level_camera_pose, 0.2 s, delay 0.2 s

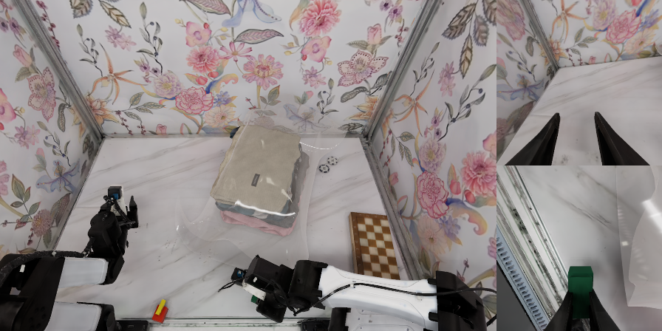R 38 807 207, -29 95 13, 39 -1 92, 21. L -392 745 479, -21 22 95, 97 19 17, 51. Camera 876, -1 77 64, 100 1 0
R510702302471595513539499592021 L402686370479522595597519517051

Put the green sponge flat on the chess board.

R523699309473595515547500588018 L406689368486537592598516509050
